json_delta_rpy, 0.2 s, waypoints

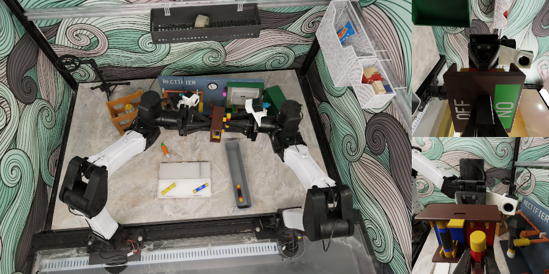R 308 -127 294, 22 98 -2, 98 -22 -4, 12. L 302 -51 295, -21 -98 -2, 4 -2 100, 13. Camera -103 -26 992, 46 -2 -89, -7 -100 -1

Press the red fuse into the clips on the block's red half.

{"right": {"position": {"x": 0.0, "y": 0.1, "z": 0.1}, "grip": 0.00}, "left": {"position": {"x": 0.1, "y": 0.0, "z": -0.1}, "grip": 0.00}}
